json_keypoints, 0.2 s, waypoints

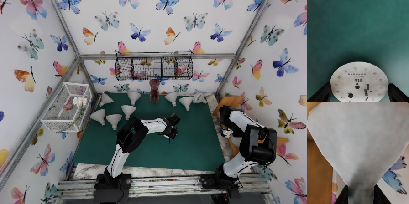R 234 -499 159, -21 -84 -51, 97 -23 -1, 34. L 316 -33 24, 32 -18 -93, -51 -86 -1, 83. Camera -149 81 885, 66 0 -75, 0 -100 1
{"right": {"points": [258.6, -398.7, 219.9, 207.3, -492.8, 159.4, 260.3, -505.6, 158.9]}, "left": {"points": [278.4, -11.2, 135.7, 289.9, -77.1, 23.5, 343.0, 11.4, 24.4]}}

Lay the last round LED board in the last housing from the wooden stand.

{"right": {"points": [256.4, -397.0, 226.6, 221.9, -495.0, 165.8, 241.3, -499.7, 165.6]}, "left": {"points": [275.9, -10.1, 143.9, 290.7, -70.2, 31.7, 337.0, 7.3, 32.6]}}
